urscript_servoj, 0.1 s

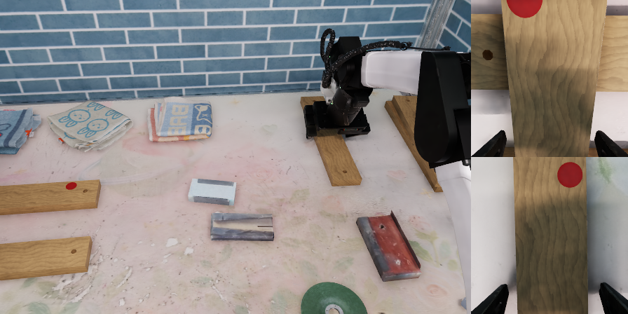R joints 7 142 116 -39 2 3, 573 -241 18, 42 3 -91, 7 -100 0, 87. L joints 28 101 59 -39 4 21, 302 449 34, 19 2 -98, 11 -99 0, 83. Camera -124 1 561, 75 -4 -66, -3 -100 3
servoj([0.1176, 2.4725, 2.0273, -0.6857, 0.0290, 0.0439]) # right
rq_move(18) # right
servoj([0.4836, 1.7627, 1.0373, -0.6737, 0.0696, 0.3681]) # left
rq_move(29) # left

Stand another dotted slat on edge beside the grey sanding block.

rq_move(26) # right
servoj([0.4826, 1.7585, 1.0431, -0.6837, 0.0690, 0.3679]) # left
rq_move(26) # left
